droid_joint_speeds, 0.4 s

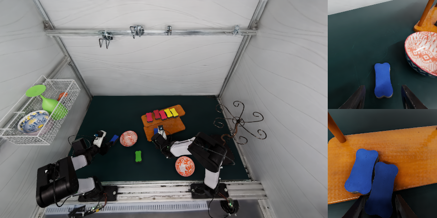R joints 52 104 45 11 30 29, 319 -41 29, 75 13 -65, 18 -98 1, 43. L joints 26 76 14 18 47 35, 290 308 61, 77 -44 -47, -50 -87 0, 52. Camera -131 -45 879, 64 -2 -76, -2 -100 1

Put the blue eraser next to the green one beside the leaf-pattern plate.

[0.00, 0.00, 0.00, 0.00, 0.00, 0.00, 0.81, -0.05, -0.24, 0.15, -0.65, -0.01, 0.20, 0.37]
